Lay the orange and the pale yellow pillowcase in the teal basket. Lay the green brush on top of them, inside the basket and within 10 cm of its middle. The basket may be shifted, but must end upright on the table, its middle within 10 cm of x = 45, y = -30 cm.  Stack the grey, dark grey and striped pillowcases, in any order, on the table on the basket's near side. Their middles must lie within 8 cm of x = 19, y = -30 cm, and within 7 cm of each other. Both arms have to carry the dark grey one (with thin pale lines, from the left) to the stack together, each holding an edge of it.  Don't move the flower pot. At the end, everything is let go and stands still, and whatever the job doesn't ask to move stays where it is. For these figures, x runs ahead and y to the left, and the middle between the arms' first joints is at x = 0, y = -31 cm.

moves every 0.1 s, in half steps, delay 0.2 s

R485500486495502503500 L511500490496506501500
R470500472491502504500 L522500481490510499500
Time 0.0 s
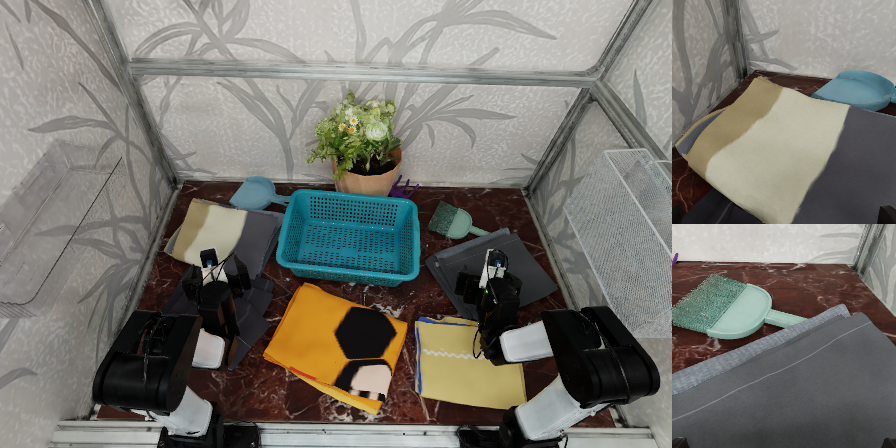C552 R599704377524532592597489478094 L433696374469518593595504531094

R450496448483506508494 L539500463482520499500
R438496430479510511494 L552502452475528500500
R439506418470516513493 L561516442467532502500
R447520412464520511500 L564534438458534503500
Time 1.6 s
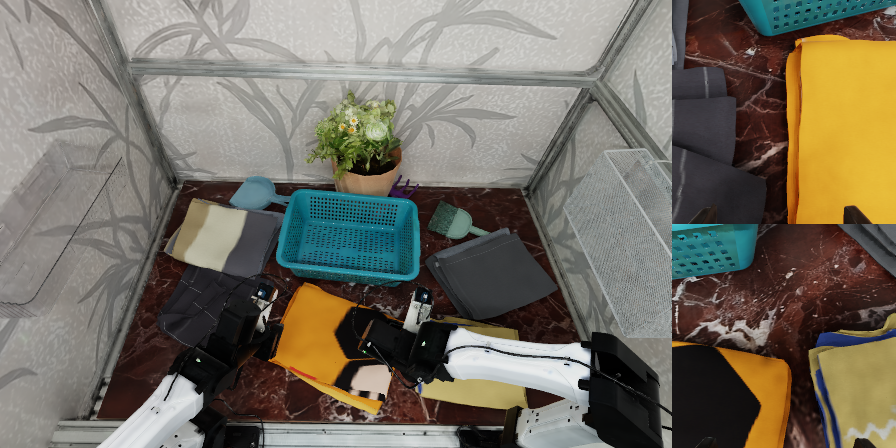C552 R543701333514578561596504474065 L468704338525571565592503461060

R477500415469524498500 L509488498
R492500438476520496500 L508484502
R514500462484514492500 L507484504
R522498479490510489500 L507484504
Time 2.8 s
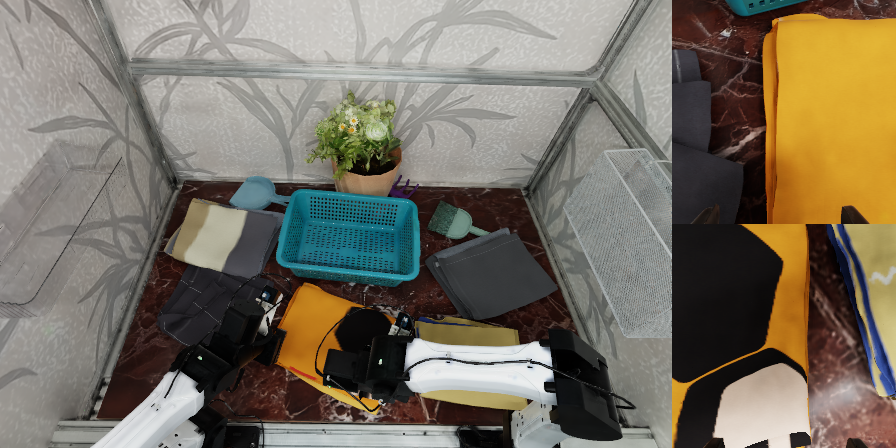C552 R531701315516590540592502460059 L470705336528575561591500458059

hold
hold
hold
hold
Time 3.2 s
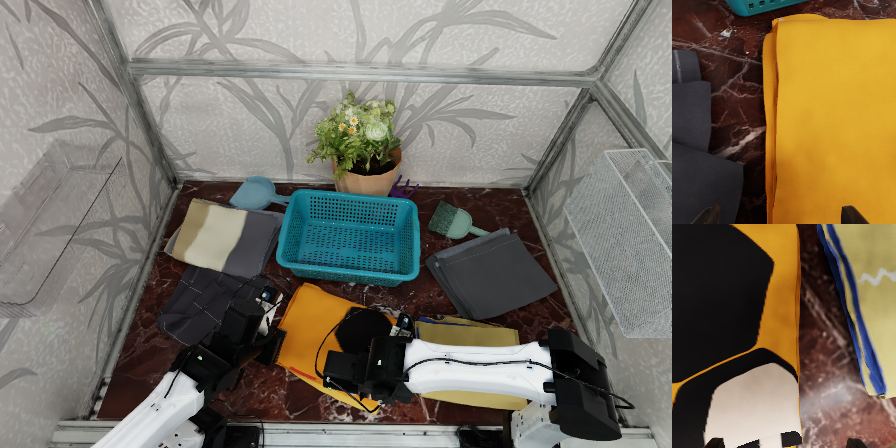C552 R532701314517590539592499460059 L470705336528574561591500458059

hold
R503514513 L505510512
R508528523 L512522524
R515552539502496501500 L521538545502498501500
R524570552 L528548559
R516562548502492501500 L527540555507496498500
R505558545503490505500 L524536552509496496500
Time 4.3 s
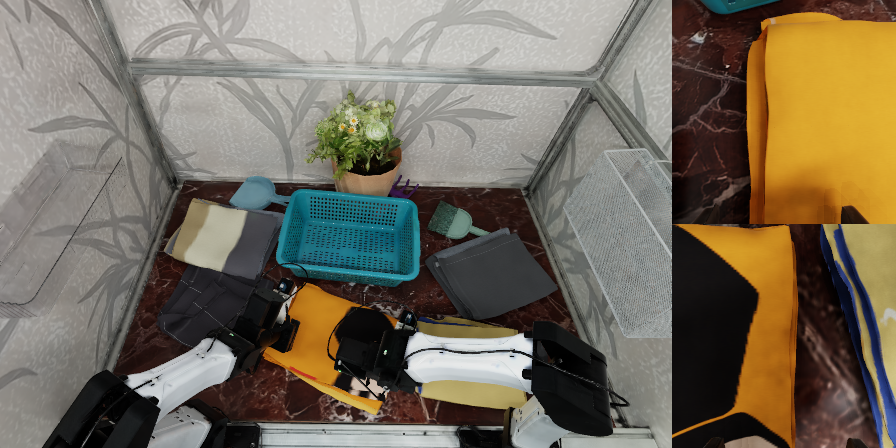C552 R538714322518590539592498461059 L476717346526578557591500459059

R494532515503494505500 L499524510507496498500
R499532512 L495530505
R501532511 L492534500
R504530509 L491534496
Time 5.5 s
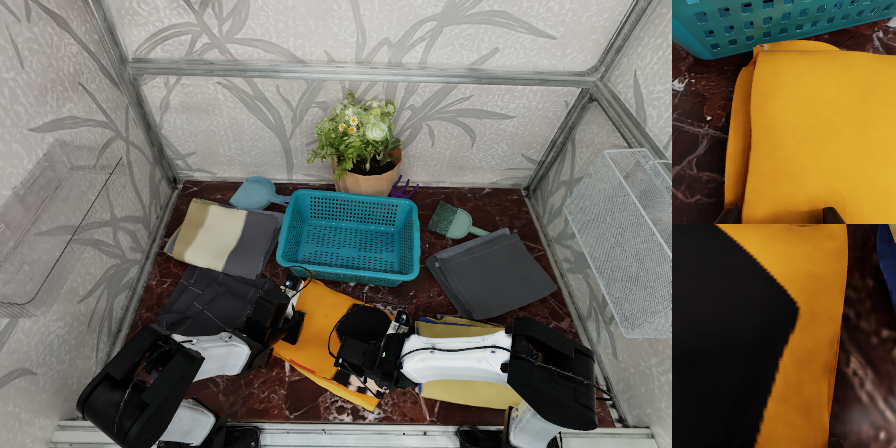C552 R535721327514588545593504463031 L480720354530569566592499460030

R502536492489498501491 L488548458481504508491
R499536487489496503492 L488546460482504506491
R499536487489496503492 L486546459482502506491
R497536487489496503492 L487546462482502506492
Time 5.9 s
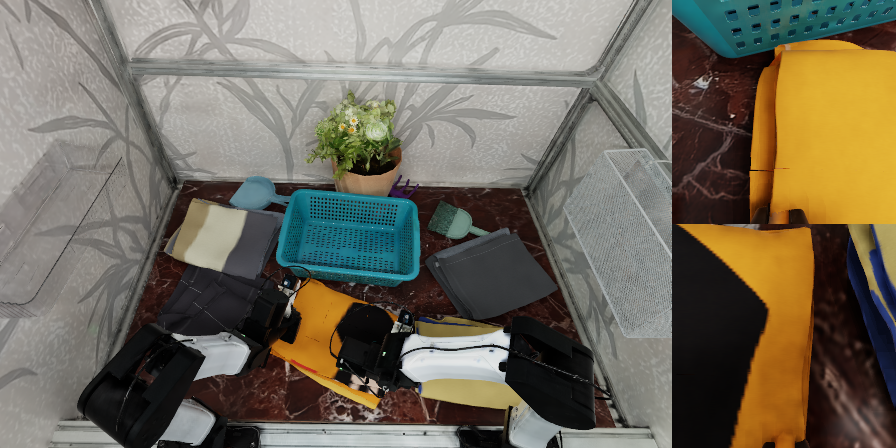C552 R538721327518587545593501462009 L478720355526569567593502462010

R497536487487496503492 L487544462482502506492
R497536487487496503492 L487544462480502505492
R497536487487496503492 L487544462480502505492
R497536487487496503492 L487544462480502505492
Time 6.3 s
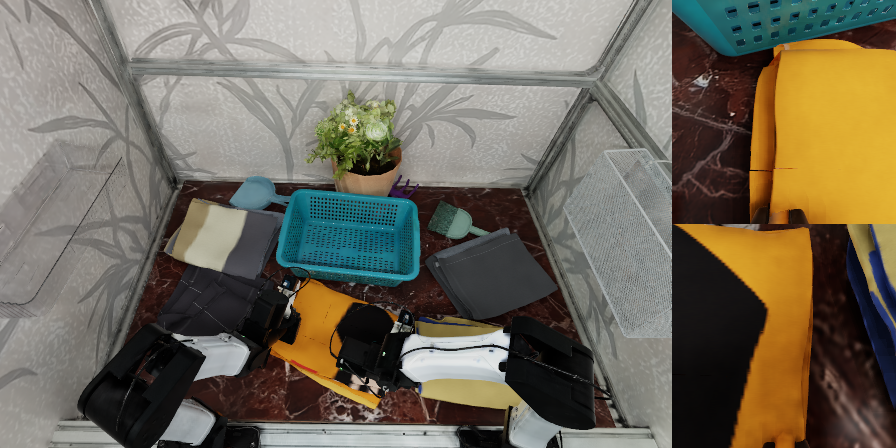C552 R538721327518587546593501462009 L478721355527569568593502462010

R497536487487496503492 L487544462482502506492
R497536487487496503492 L487544462482502506492
R497536487487496503492 L487544462482502506492
R498536485487496503492 L487544462480502505492
R497508481487496503492 L488516458480502505492
R496480476487496503492 L487488453480502505492
R489454464488496505492 L492462438482502506492
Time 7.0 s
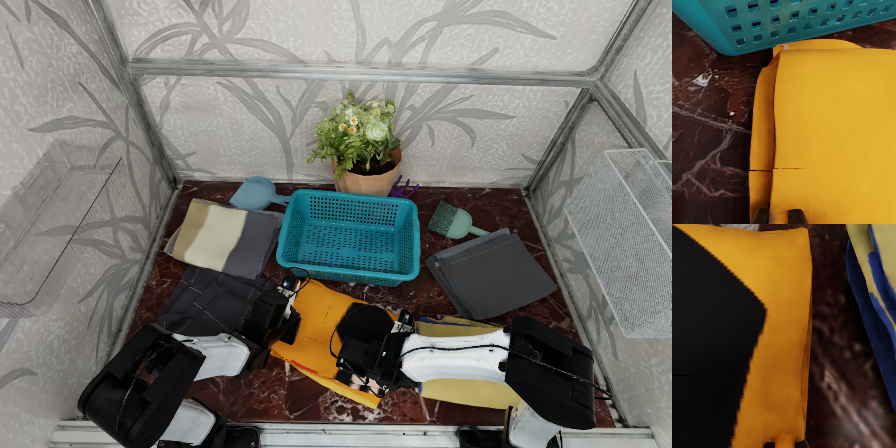C552 R538721327518587546593500462009 L478721354527569568593502462009

R483430454490498506492 L499442432486502505492
R476418458494502509492 L508440432488502505492
R465418466497502510492 L511448435488500505492
R469426467496502507492 L508456438488498507492
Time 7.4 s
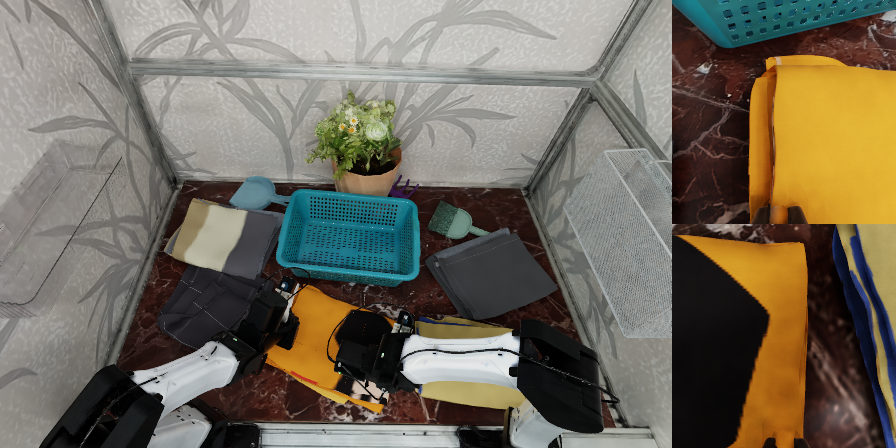C552 R537715323519589542593497464009 L479712347528571565592500461009

R476432465 L504460437489496510492
R491454473 L493476455491494510492
R505476483 L484492475494494509492
R515494491 L475506491496492509492
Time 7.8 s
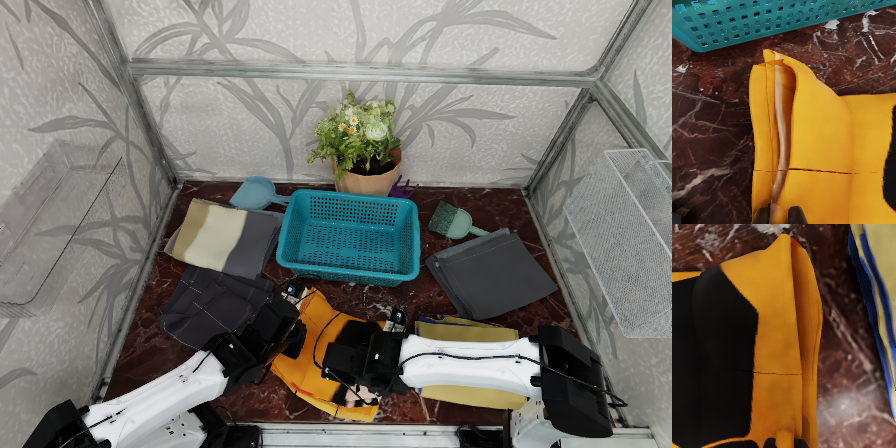C552 R530703319515589542594501465009 L484702338531572562591498458009

R514496495 L480508497498496508492
R511496499 L484504498498498506492
R510496501 L488502497
R508496502 L490500497
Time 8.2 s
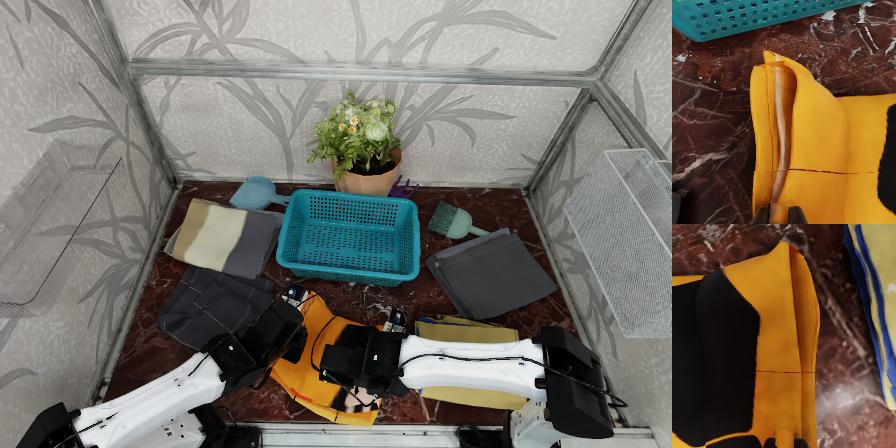C552 R530702317515590540594500465009 L484702336528574561592499460009

R506494502 L494500498
R506496502
R506496502
R506500502
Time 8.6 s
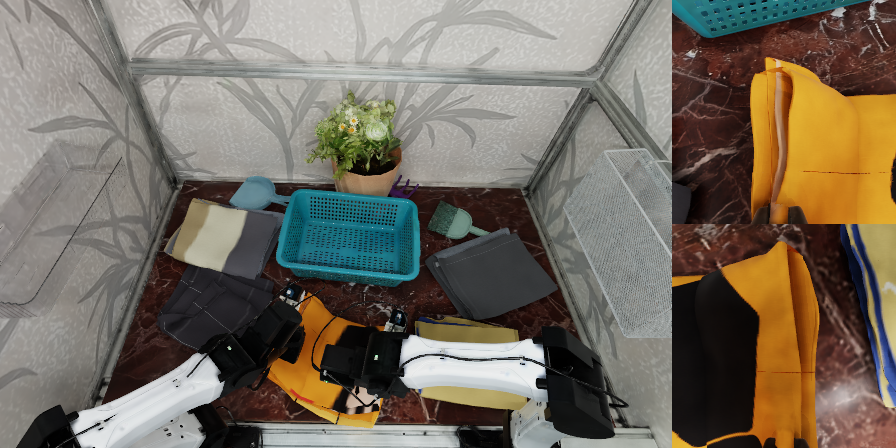C552 R530702316515590540594500465009 L482702336526575561592500461009

R504502501
R503502503
hold
hold
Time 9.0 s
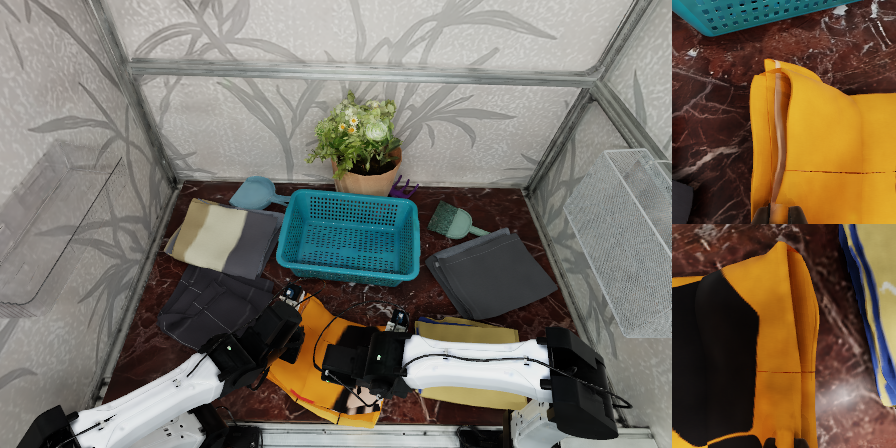C552 R530701316515591540594500465009 L482702336525575561592501461009

hold
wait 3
R504480509503498503492 L502478501500498500492
R504458516504496507492 L501456504500494500492
R507416529509490515492 L500418508500490500492
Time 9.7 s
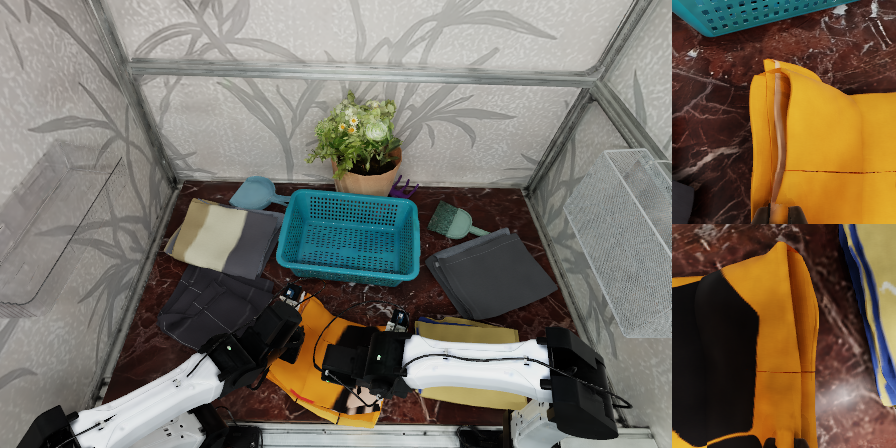C552 R530701316515591540593500464009 L482702336525575561592501461009

R506382541511484521492 L495394511500484500492
R503360552512480526492 L490386514498478501492
R502358556512476526492 L485392517495476505492
R504378573510472523492 L484416537494474509492
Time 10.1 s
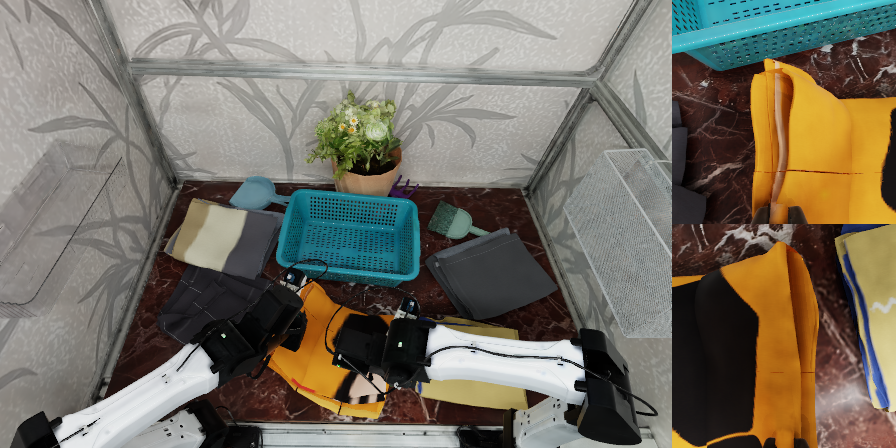C552 R532690320506590542593510465009 L484687339527573563593499462009

R504398586508470523492 L482434553492474508492
R501426608507472520492 L485464575491476510492
R493442622507472520492 L488480586492480508492
R479458635510472523492 L497498597492486506492
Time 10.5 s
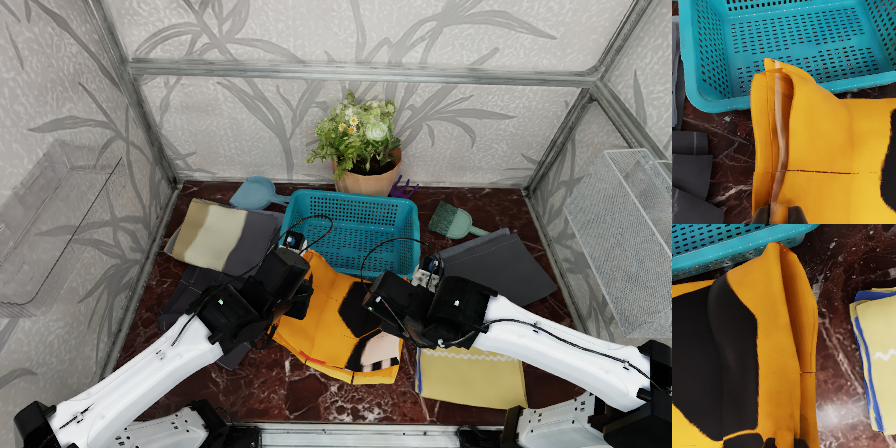C552 R537673332494589546593521471009 L485669347521572566596498471009

R469470643512470526492 L504502604495490505492
R463476649511470528492 L510502612499492502492
R461472655515470529492 L517498618502494501492
R462464662519472532492 L518494622504492499492
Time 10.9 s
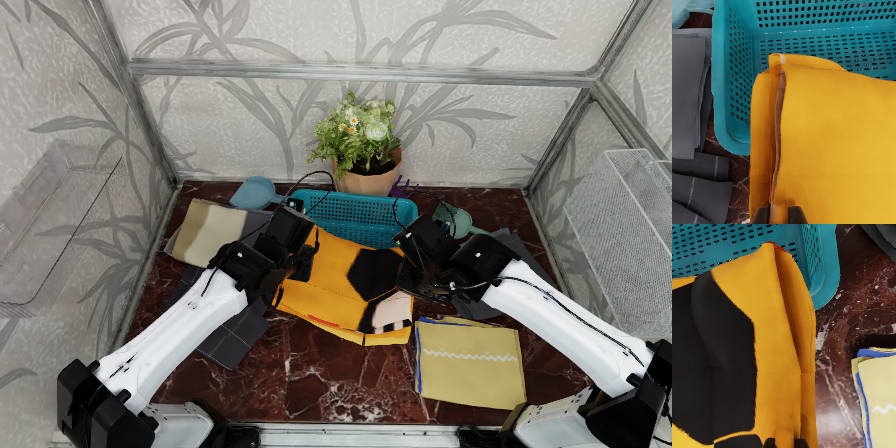C552 R543670350488589543593525474009 L484668363512576564598501481009

R461462664520472532492 L517490624504492499492
R463462664522472533492 L515492624506492500492
R465464665522472533492 L513494625506490500492
R466480646521472524492 L508514610505490503492
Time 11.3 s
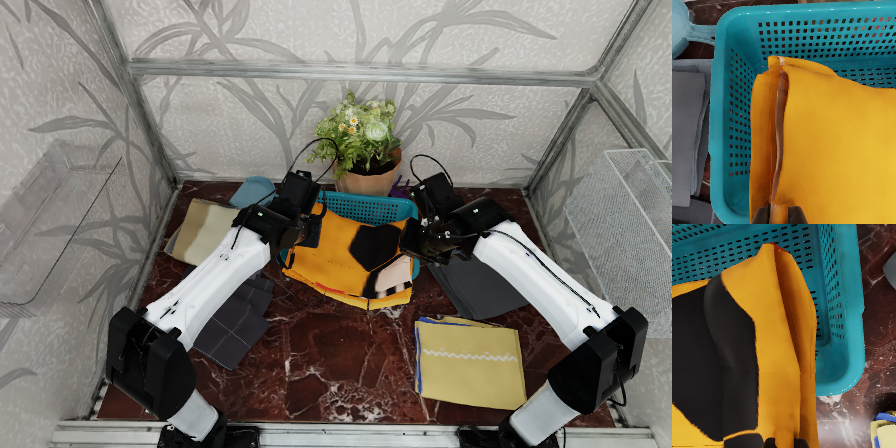C552 R544671372479589541592532477009 L487668382510576564599500484009

R465496632521472516492 L506534595504490507492
R462530591518474494492 L500568562502492515492
R465554563516478477492 L498588541505492522492
R467570545515482465492 L493600525507494527492
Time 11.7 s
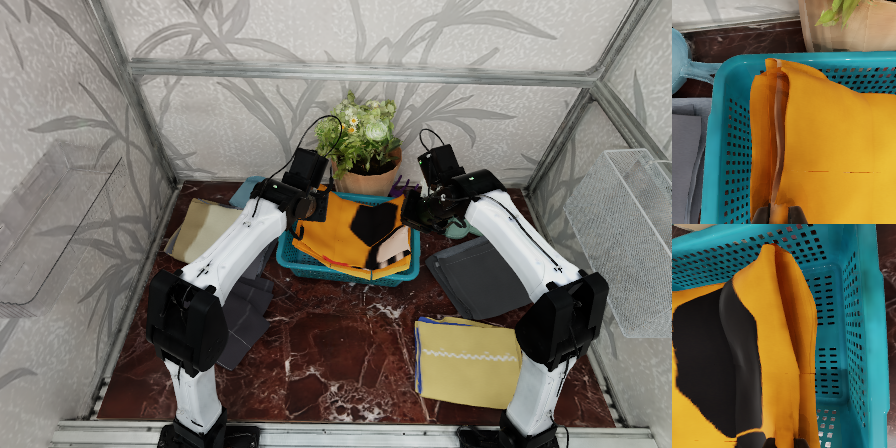C552 R545674391473587540591537482009 L489670398508576564599501486009

R469578539517484459492 L491610520511494530492
R471588538516486457492 L495614519511494530492
R478598538514488454492 L499612520513494528492
R479592540514492471492 L503600521514492518492
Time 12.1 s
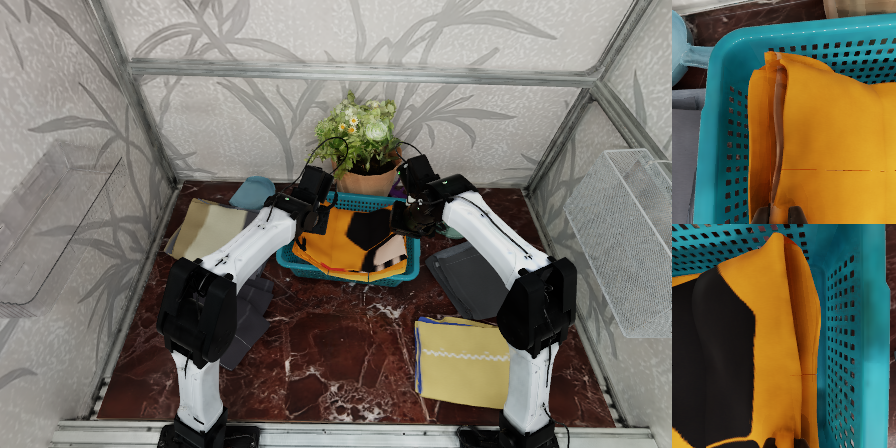C552 R544686393489592537598517487009 L487686400498577563598514486009

R469586537514494487492 L510594517513494507492
R461558537517496507492 L516566517513494497492
R458530543519496513492 L511536520516492494492
R453508544520494518529 L511512521516492494530
